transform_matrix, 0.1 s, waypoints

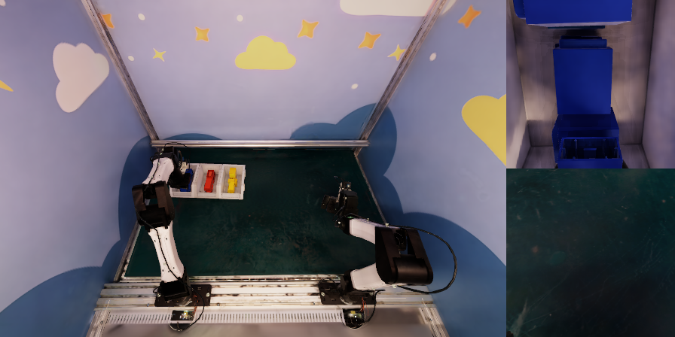R 369 -350 63, 76 -20 -62, -27 -96 -1, 97. L 457 387 57, 14 -1 -99, -6 -100 0, 31. Camera -113 48 908, 63 -1 -78, -1 -100 0
right matrix: 0.592 -0.270 0.760 0.369 -0.177 -0.963 -0.204 -0.350 0.787 -0.014 -0.617 0.063; gripper: 0.097
left matrix: 0.989 -0.056 0.139 0.457 -0.055 -0.998 -0.012 0.387 0.140 0.005 -0.990 0.057; gripper: 0.031

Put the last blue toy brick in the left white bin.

right matrix: 0.590 -0.271 0.761 0.369 -0.179 -0.963 -0.204 -0.350 0.788 -0.016 -0.616 0.063
left matrix: 0.985 -0.050 0.162 0.462 -0.049 -0.999 -0.011 0.389 0.163 0.003 -0.987 0.060; gripper: 0.000
